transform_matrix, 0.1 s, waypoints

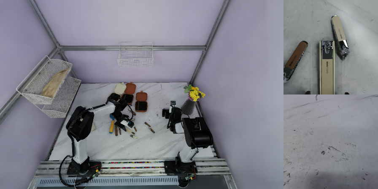R 401 -296 46, 88 -5 -47, -3 -100 3, 94. L 250 52 31, -32 -38 -87, -81 58 5, 36. Camera -119 -56 883, 63 -1 -78, -1 -100 0
right matrix: 0.469 -0.034 0.882 0.401 0.014 -0.999 -0.047 -0.296 0.883 0.035 -0.468 0.046; gripper: 0.094
left matrix: -0.482 -0.814 -0.323 0.250 -0.721 0.578 -0.381 0.052 0.497 0.050 -0.866 0.031; gripper: 0.036

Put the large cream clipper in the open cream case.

left matrix: -0.481 -0.829 -0.286 0.244 -0.726 0.559 -0.400 0.041 0.492 0.016 -0.871 0.026
